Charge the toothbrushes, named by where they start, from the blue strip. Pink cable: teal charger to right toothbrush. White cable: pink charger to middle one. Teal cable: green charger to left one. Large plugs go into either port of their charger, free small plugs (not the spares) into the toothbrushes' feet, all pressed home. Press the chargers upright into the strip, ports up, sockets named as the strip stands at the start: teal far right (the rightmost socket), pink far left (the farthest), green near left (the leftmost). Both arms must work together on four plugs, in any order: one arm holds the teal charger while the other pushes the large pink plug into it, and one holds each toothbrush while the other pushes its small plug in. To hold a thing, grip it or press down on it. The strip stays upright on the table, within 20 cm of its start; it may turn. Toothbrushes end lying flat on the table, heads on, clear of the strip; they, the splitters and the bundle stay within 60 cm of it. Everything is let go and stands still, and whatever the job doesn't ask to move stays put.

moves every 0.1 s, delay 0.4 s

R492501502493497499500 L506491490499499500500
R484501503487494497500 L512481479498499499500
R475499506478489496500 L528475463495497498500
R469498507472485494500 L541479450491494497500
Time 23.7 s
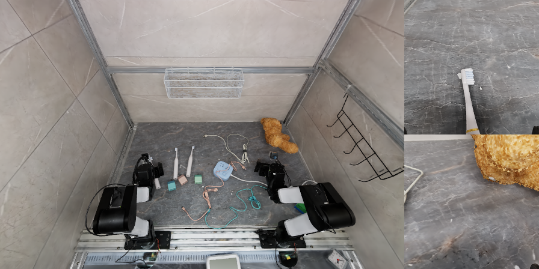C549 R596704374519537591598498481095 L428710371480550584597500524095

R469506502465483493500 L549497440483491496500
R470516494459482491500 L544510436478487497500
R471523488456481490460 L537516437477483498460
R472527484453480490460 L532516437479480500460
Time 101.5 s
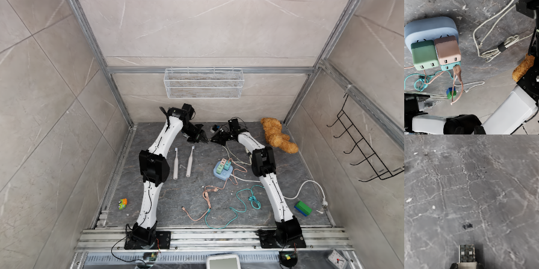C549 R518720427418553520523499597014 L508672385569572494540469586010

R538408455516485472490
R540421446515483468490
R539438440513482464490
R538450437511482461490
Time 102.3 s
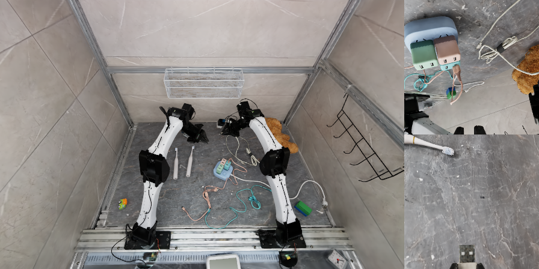C549 R535685411440578519497475597014 L508672385569572494540469586010

R519479454516482461490
R516485460518483461490
R510490468520483462490
R505493472521483463490
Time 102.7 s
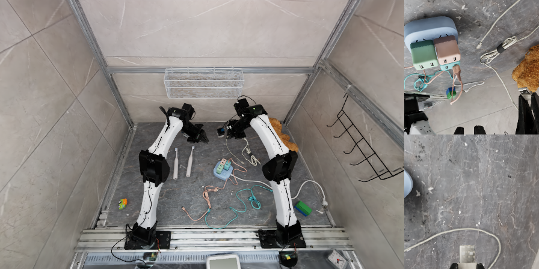C549 R539676395468593520468469589014 L508672385569572494540469586010

R499498478522483464490
R496503482523483464490
R492516486523484465490
R489525490524484466490
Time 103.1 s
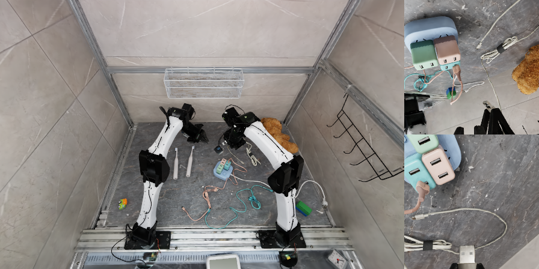C549 R539677380498596527439477576014 L508672385569572494540469586010

R493520497520490476490
R498513505516495486490
R502501510512499494490
R507497509508501495490
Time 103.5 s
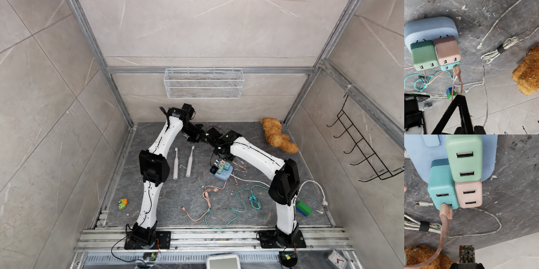C549 R533687371523587543418493557014 L508672385569572494540469586010

R508494504505501495490
R509494502504501495490
R509494500503501495490
R509494500502501495490
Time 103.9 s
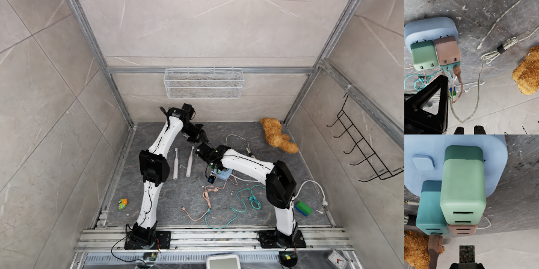C549 R529694370529578556413497549014 L508672385569572494540469586010

R509495499501501496490
R507497498500500497490
R505498498
R504498498
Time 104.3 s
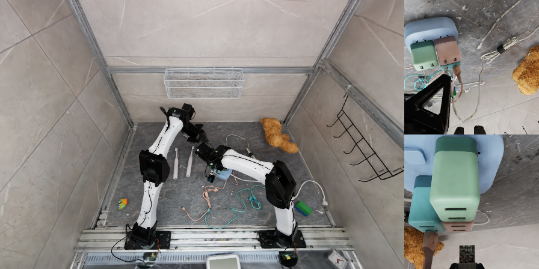C549 R529694371529576558413496549014 L508672385569572494540469586010

R502496499
R501496499
R500496500
R500496500
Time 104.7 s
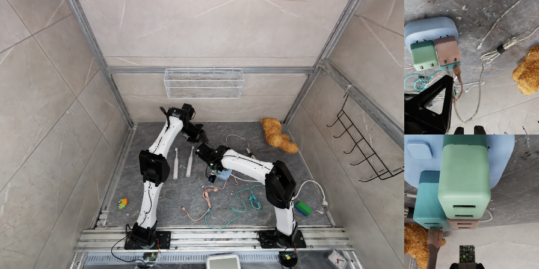C549 R530694371532575558413498549014 L508672385569572494540469586010

R500496500
R500496500
R500497500
R499498500
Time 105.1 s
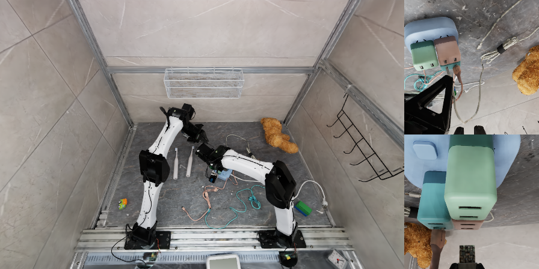C549 R531694371532575558413500549014 L508672385569572494540469586010

hold
hold
hold
R499504500
R499507500
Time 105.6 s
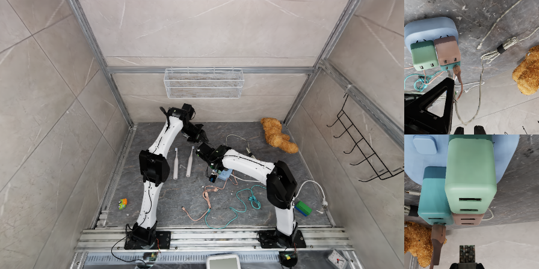C549 R531693371532575558413499549014 L508672385569572494540469586010

R500509500
R499509501500500502490
R498509502
R497508503501500503490
R497505503
R496503502
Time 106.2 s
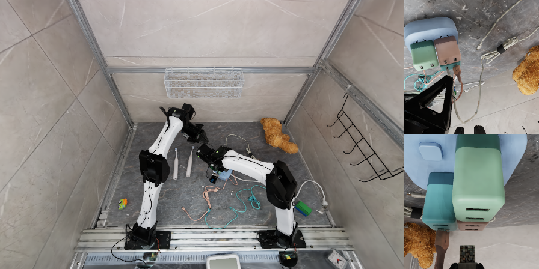C549 R532694371533575558413500549014 L508672385569572494540469586010

R497501502
R497500501
R497500501
R497500501
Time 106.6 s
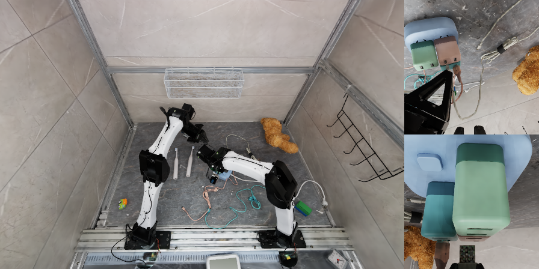C549 R532697371532575558413499549014 L508672385569572494540469586010

R498500501
hold
hold
hold
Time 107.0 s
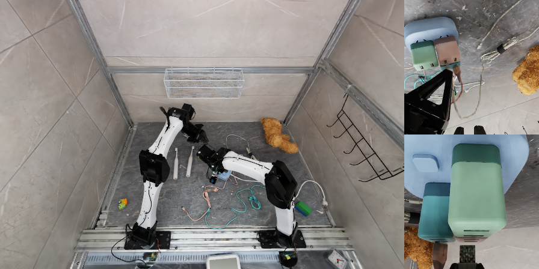C549 R532697371532575558413498549014 L508672385569572494540469586010

hold
hold
R499501499
R498501498
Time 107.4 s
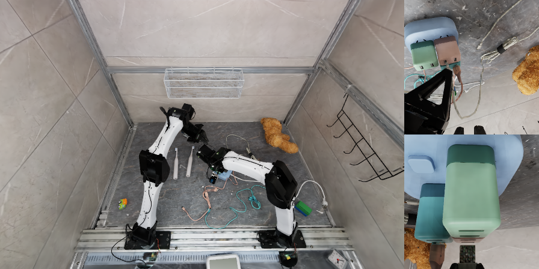C549 R532697371531575558413497549014 L508672385569572494540469586010

R498503498
R499504498
R499506498
R498507498
R498507499
R497507499
R498506499
R498506499
R498505499
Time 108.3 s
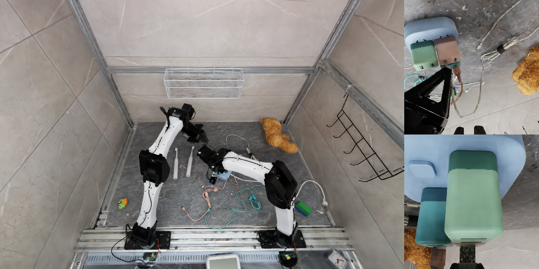C549 R532698371531575558413497549014 L508672385569572494540469586010

R499504499
R499504499
R499505499
R499504499
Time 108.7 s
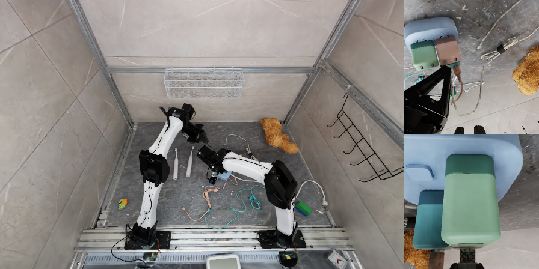C549 R531699371530575558413497549014 L508672385569572494540469586010

R499504499
R500504499
R500503500
R500503500
R501503500
R501503500
R500503500
R501503500
R500502500
R500502500
R501502500
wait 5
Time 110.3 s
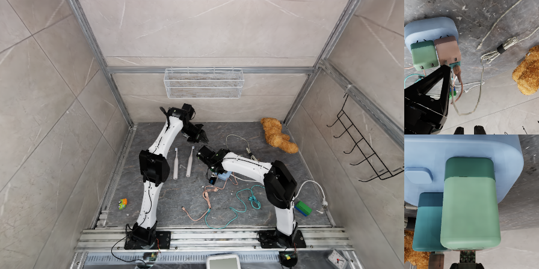C549 R531699371531575559413497549014 L508672385569572494540469586010

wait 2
R500507497498499500490
R500512495496499500490
R500517492493499499490
R500522488490499499490
R501527485488498499490
R501531483486498499490
R501530483486498500490
R501534481484498500490
R502534479484498500490
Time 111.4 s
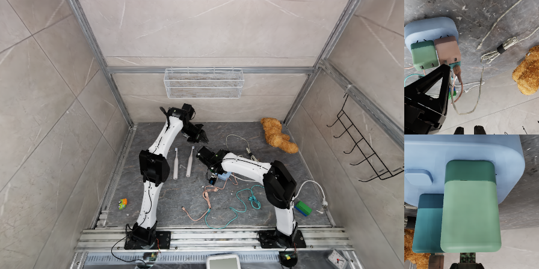C549 R531699371531574559413497549014 L508672385569572494540469586010

R502536477482498500490
R502536477482498500490
R503539476481498500490
R503541474480498499490
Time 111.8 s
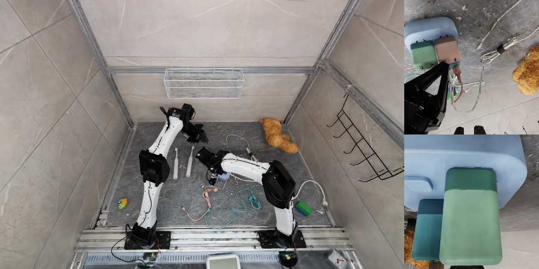C549 R531701371532574559413498549014 L508672385569572494540469586010

R503544473479498499490
R503546471478498499490
R503546471477498499490
R503546471477498499490
R503546471477498499490
R503546471478498499490
R503546471478498499490
R503546471477498499490
R503546471477498499490
R503546471478498499490
R503546471478498499490
R502534479483499500490
R501521487489499501490
R500509494495500501490
R499496502501500502490
R499497502
R499498501
R499498500499500502514
R499498500499500502506
R499498500500500502504
R500497500
R500496501
R500496501
R499495501
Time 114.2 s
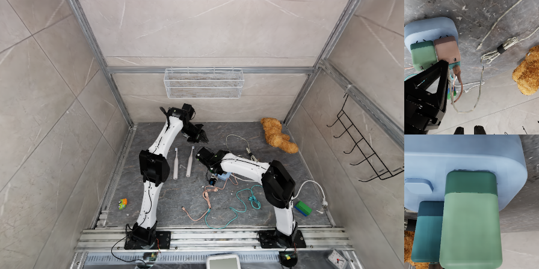C549 R531701371532575559413499549021 L508672385569572494540469586010

R496488495
R494480489
R491473484
R488466481
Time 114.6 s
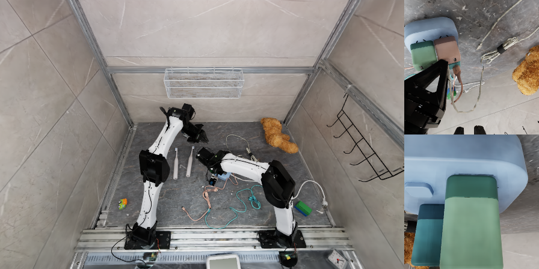C549 R531702371532575558413499549020 L508672385569572494540469586010

R483466476501503505500 L494505495504505504500
R482469472501507507500 L488509490508509508500
R479478466499517513500 L482513485514516514500
R477487461498526517500 L477508482521522518500
R475498458496532520500 L474500481527526520500
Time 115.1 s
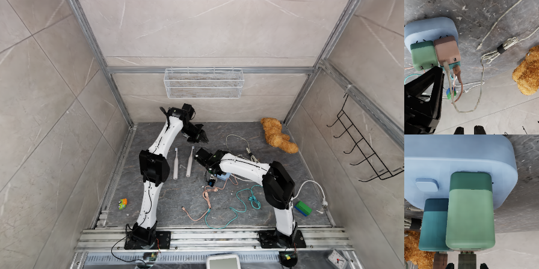C549 R529698367531576558413499549020 L508673385568573494541469586010

R475509456494535520500 L474497479530529520500
R477514455493537520500 L475499481530530521540
R476512456494537522500 L474503486531530521540
R474511457494538523500 L474507491531529522522
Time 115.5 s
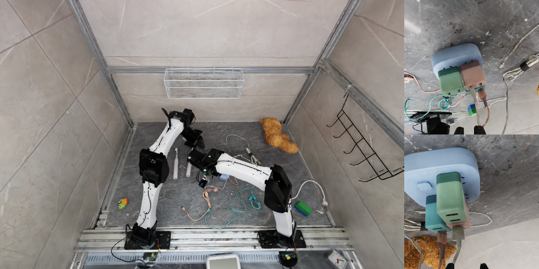C549 R522690360527578556420487558020 L504682382558581490553472580010

R471510458495538523500 L474509492531529522500
R468511459495538524500 L474508495531529522500
R467513459495538524500 L475507497532529522500
R467514460495538524500 L476509500532529521500
